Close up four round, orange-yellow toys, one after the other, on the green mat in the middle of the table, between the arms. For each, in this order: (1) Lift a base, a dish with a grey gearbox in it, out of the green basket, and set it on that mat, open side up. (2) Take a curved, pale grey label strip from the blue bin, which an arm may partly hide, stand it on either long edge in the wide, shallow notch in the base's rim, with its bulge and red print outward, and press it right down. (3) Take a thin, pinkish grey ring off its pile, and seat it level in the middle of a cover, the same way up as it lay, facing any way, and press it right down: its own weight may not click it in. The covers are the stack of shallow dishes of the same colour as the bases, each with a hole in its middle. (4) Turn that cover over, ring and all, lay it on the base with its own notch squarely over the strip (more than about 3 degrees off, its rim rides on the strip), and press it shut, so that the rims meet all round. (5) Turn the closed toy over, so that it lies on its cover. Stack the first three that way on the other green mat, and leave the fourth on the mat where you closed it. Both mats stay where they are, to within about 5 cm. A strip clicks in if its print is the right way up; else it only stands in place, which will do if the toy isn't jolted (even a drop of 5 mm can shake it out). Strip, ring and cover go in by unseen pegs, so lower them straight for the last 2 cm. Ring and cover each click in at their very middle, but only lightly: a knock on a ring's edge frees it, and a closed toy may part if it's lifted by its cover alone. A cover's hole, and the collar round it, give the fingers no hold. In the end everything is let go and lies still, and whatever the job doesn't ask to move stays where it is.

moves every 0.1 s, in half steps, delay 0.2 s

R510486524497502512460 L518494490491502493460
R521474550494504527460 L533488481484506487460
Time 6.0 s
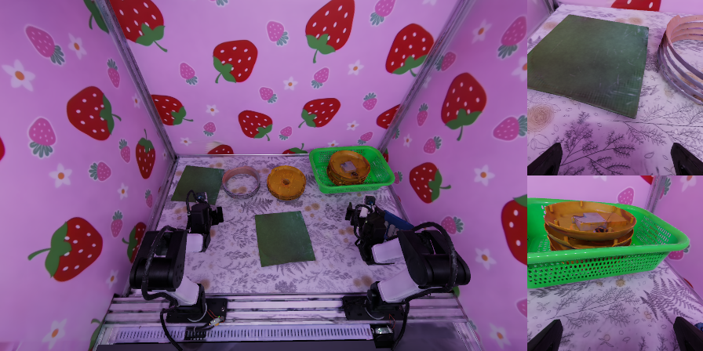C550 R605695374524525594597486478094 L437707376486552584599500516094

R519468549498504525460 L530482485486504487460
R518462553494502531467 L538470486485506485465
R519476549485500537477 L543474477478506483475
R513480540487500530493 L536482478481506486492
R515472546484500533500 L539476470477508486500
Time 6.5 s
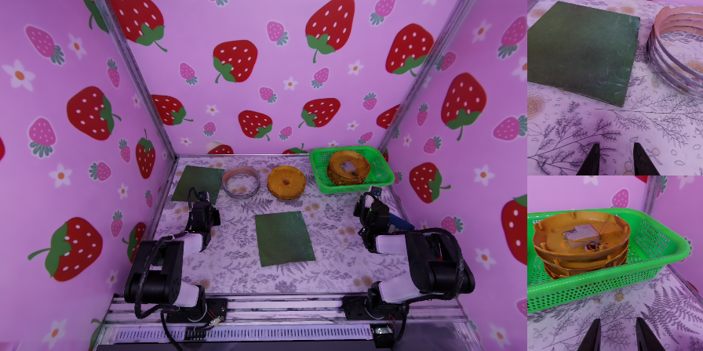C550 R609690382524529593597497476026 L441705373492560580599496514024

R514478548477498538500 L542478462470510485500
R520472561472498540500 L557464456466514482500
R524476566466498543500 L562454452465518480500
R517508554456496541500 L562452441460516478500
R510526544449496539500 L558454433456516478500
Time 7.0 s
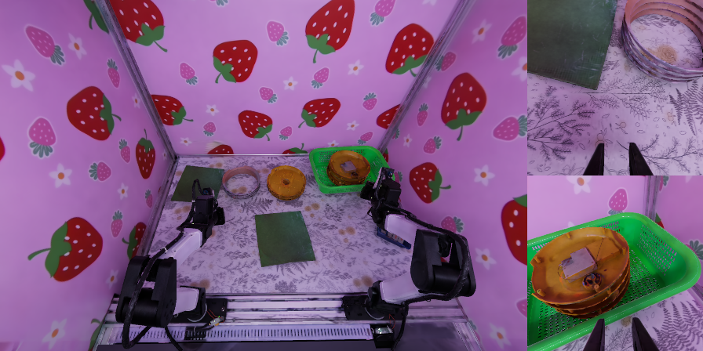C550 R615679395519539590596514474023 L450699368503571571599489507021

R502534519457496532500 L543470442462510484500
R502530514458498529500 L539466440462510484500
R504526514457498527500 L541460434458510483500
R505516517464500522500 L536456447468508486500
R506512515465502524500 L539450448464508487500
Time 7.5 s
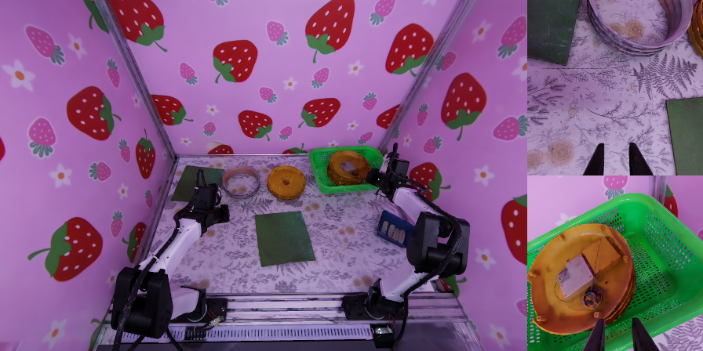C550 R618679404509559581593525472023 L459691361516582556598480502021

R504514509461504526500 L538456438457508490500
R504512509468504522500 L532464447462508492500
R504514505468504522500 L529462446461508495500
R502518495468506522500 L523470442460508498500
R503512501470506522500 L526466445462508499500
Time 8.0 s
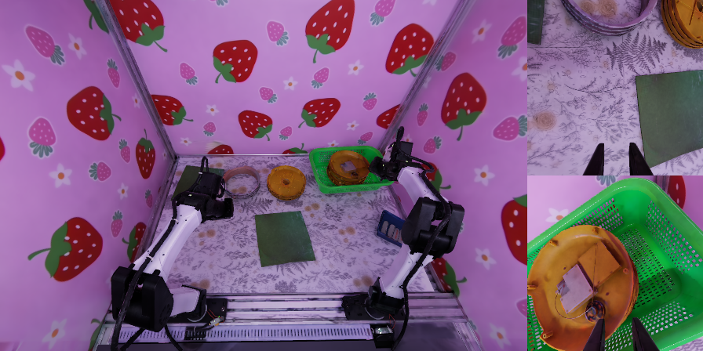C550 R621678412502574568589530465023 L467679355526589538596472500021

R500512496477504517500 L517474453471506497500
R501512497474508520500 L508488462478502499500
R503512503472510525500 L502498473485500500500
R504510505476510521500 L501500482489500500500
R503518497474514526500 L502496488494500501500
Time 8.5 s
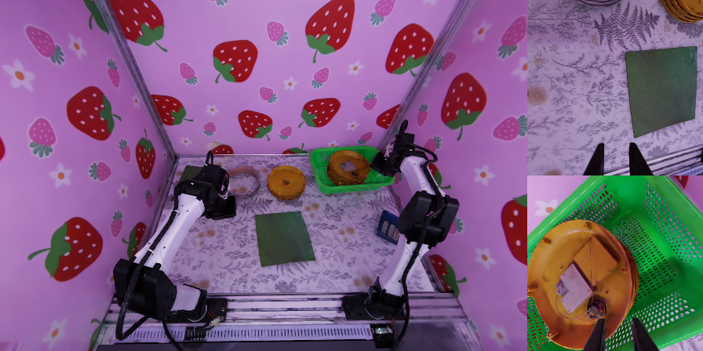C550 R622677414496582558584534458023 L471674349528593523596471500021

R497522488471514528500 L501496493
R497516493478512525500 L502496495
R496524486480510519500 L501496497
R493530479479510518500
R495528489485508515500
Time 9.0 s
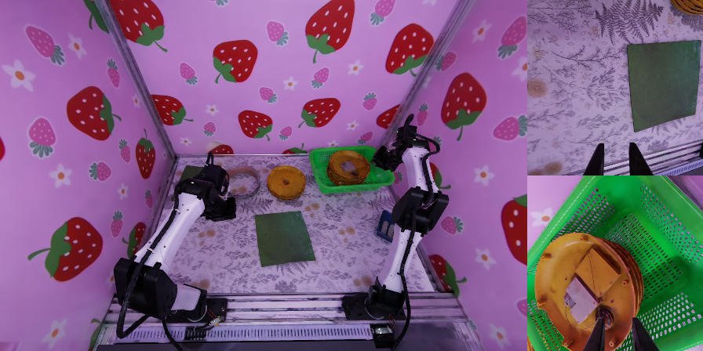C550 R624678418490586550577539449023 L470674347528594519596471501021

R498528494487508514500
R499524492490506511500
R499516494492504508500
R498510494494502507500
R498508494495502504500
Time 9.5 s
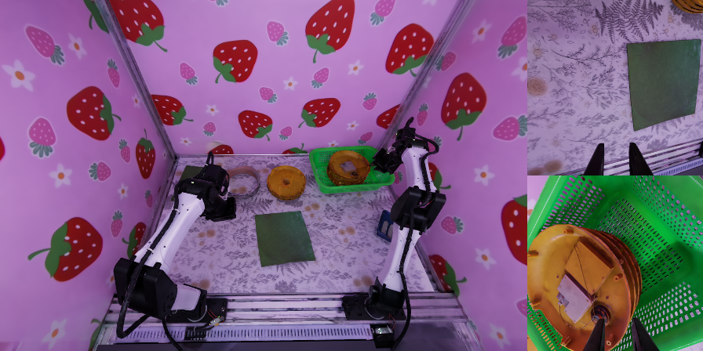C550 R624681417486588545572540443023 L471674347528594519596471501021

R498508496495502504500
R498508496495502504500
R498508496
R499506498
R499504498
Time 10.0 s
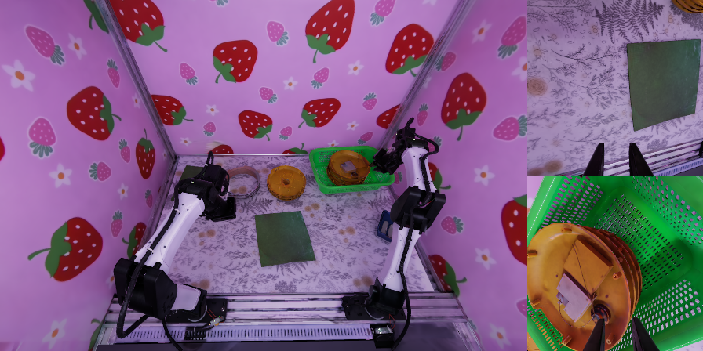C550 R624682416485589544571540442023 L471674347528594519596471501021

hold
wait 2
R502514499
R502528499
R502530499
R502518504
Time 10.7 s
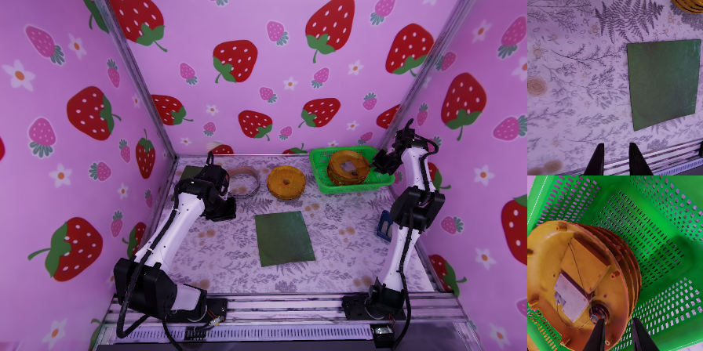C550 R624684416484589542570540441023 L471674347528594519596471501021

R503500512509498496500
R501496513511498495500
R498494512509498496500
R496496511509498496500
R494492511509498496500
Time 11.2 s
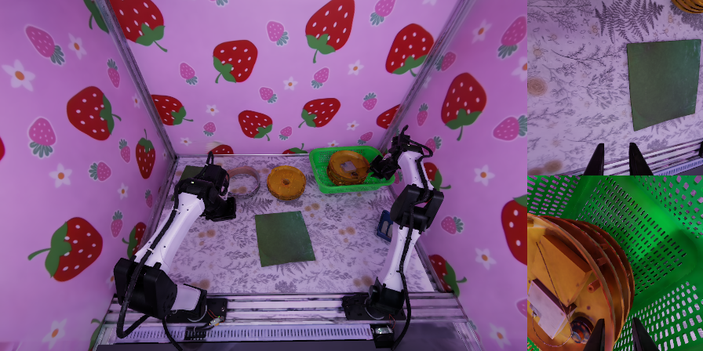C550 R624692415484591539570539440023 L471674347528594519596471501021

R495492509509500496500
R497486508509500496500
R499482507509500496500
R498478505507500495500
R497480503507500495500
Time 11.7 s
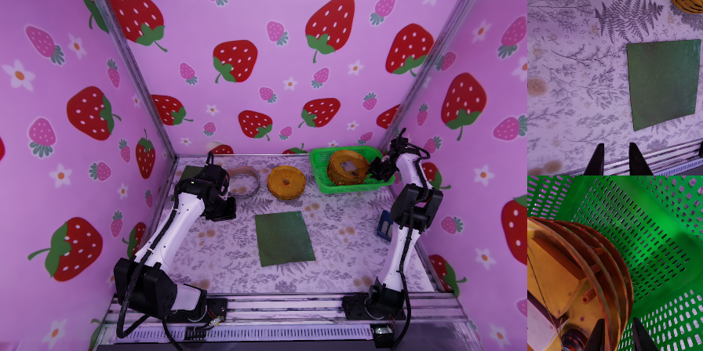C550 R624695416484590540570539440023 L471674347528594519596471501021

R497480503507500495500
R497480503507500495500
R496480502507498495500
R496480502507498495500
R496480500505500496500
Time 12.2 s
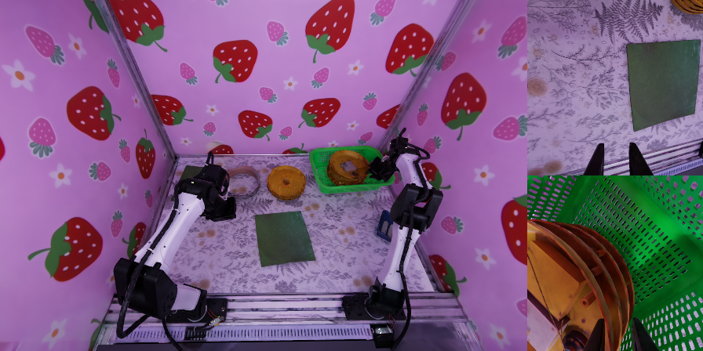C550 R624695417484590541569540440023 L471674347528594519596471501021

R497478499505500496500
R497480499
R498486501
R502490504
R502496504
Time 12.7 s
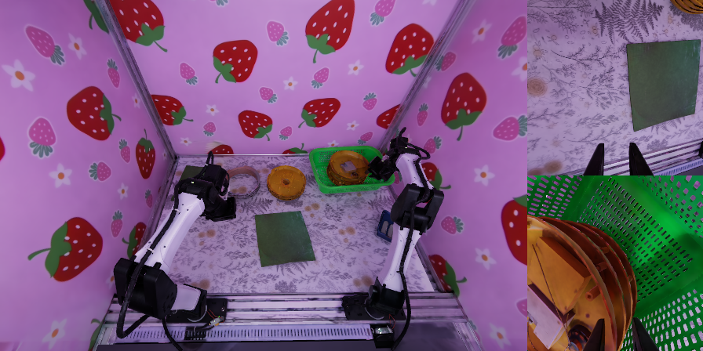C550 R623693416484589542570540441023 L471674347528594519596471501021

hold
hold
R501498502500500500477
R501500502500500500477
R501500502500500500493
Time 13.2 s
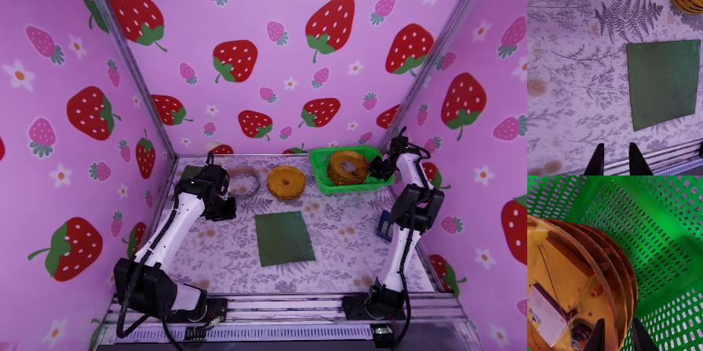C550 R623693417485589543570540441015 L471674347528594519596471501021

hold
hold
hold
hold
hold
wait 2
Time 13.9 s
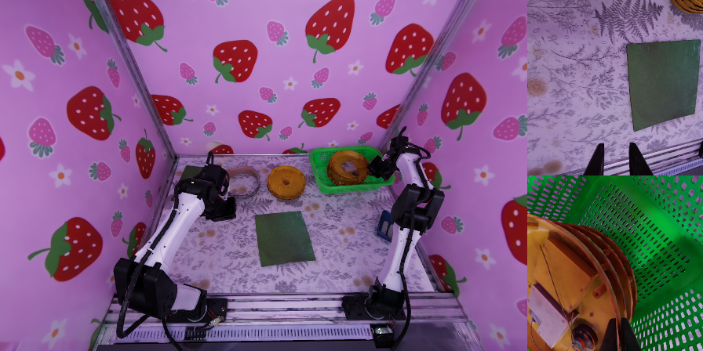C550 R624693417486589543570539441005 L471674347528594519596471501021

hold
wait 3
R498486501
R500468500
R500450496
R499448487
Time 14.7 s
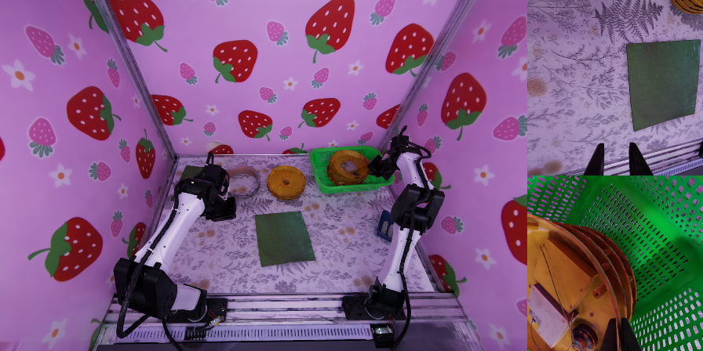C550 R624692417486589543570539441005 L471674347528594519596471501021

R497478482492500501496
R497506482490500502496
R497526484488500503496
R499528487490500502496
R499526492492500501496
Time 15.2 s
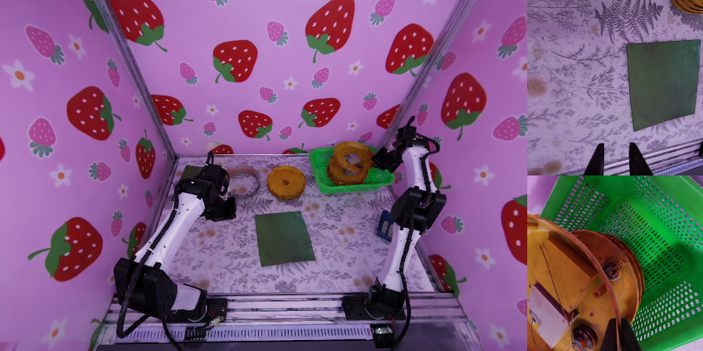C550 R624679417487588546571541442005 L471674347528594519596471501021

R499526494494500502496
R499524494494500502496
R500520496
R503504503
R502498504
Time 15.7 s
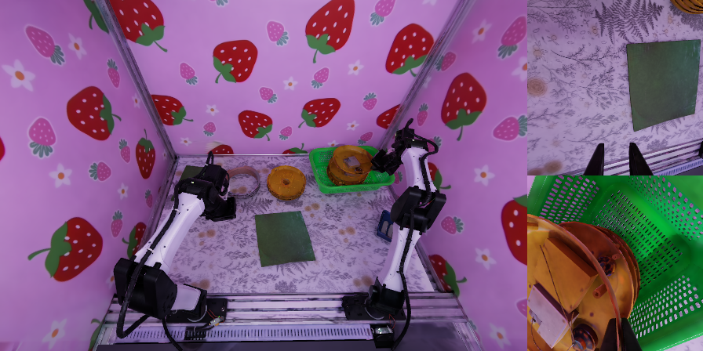C550 R623683415486589543570539441005 L471674347528594519596471501021

R502498504
R500498504
R501496502
R501494502
R501496502
